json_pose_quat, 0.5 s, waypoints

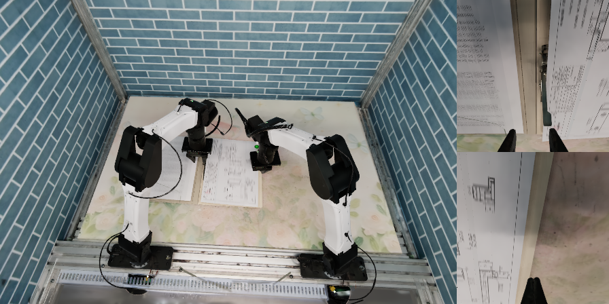R 327 -92 48, 0 0 -100, 15 -99 0, 0. L 338 148 90, -9 3 -100, -2 -100 -3, 31. Camera -181 3 906, 56 4 -82, 5 -100 -1
{"right": {"position": [0.327, -0.092, 0.048], "rotation": [0.002, 0.997, 0.077, 0.000], "gripper": 0.000}, "left": {"position": [0.338, 0.148, 0.090], "rotation": [0.013, -0.999, 0.011, 0.043], "gripper": 0.031}}

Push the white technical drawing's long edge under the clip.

{"right": {"position": [0.326, -0.098, 0.030], "rotation": [0.002, 0.996, 0.085, -0.009]}, "left": {"position": [0.334, 0.136, 0.091], "rotation": [0.007, -0.998, 0.004, 0.062], "gripper": 0.030}}
